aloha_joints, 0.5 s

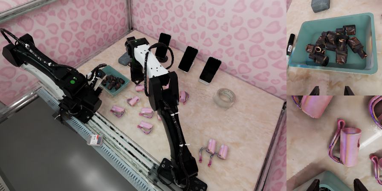R joints 55 143 141 -80 1 105, 299 110 80, 9 10 -99, -78 -62 -13, 40. L joints -86 53 28 -74 -51 -78, 136 238 98, 76 17 -63, -5 -95 -32, 29. Camera -169 -224 733, 49 31 -81, 53 -84 0
[-1.494, 0.925, 0.488, -1.300, -0.884, -1.364, 0.32, 0.952, 2.500, 2.461, -1.397, 0.015, 1.841, 0.44]

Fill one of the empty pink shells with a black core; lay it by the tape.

[-1.494, 0.925, 0.488, -1.300, -0.884, -1.364, 0.32, 0.955, 2.526, 2.488, -1.459, -0.003, 1.842, 0.44]
